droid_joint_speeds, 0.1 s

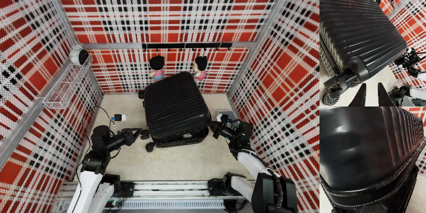R joints -11 61 20 30 -60 -13, 300 -216 222, 66 75 -9, 75 -66 5, 0. L joints -7 33 36 -21 42 -31, 215 161 287, 61 -76 -24, -45 -58 68, 17. Camera -121 55 878, 64 0 -77, -1 -100 -1

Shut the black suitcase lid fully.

[-0.09, 0.37, -0.18, 0.57, -0.07, 0.02, 1.00, 0.57, 0.28, -0.12, -0.15, 0.58, 0.88, 0.78]
